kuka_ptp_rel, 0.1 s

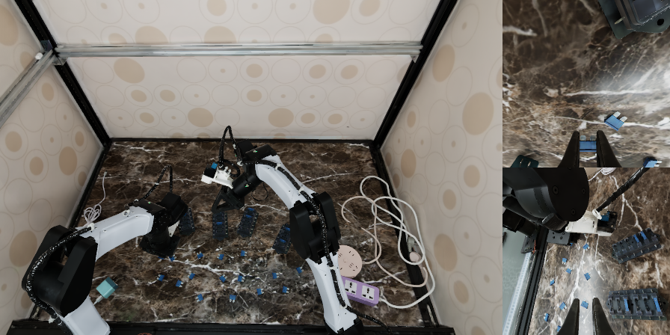R joints 27 132 119 -72 -55 -47, 352 28 160, -32 76 -57, 88 1 -48, 13. L joints -25 103 61 -53 -8 -8, 269 204 35, 1 15 -99, -30 -94 -15, 16. Camera -100 -74 929, 62 -1 -79, -2 -100 -1

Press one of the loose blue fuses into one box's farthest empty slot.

L: PTP_REL {A1 -3.54, A2 -1.02, A3 -0.56, A4 -0.64, A5 -3.24, A6 6.73}
L: GRIP(9.2)
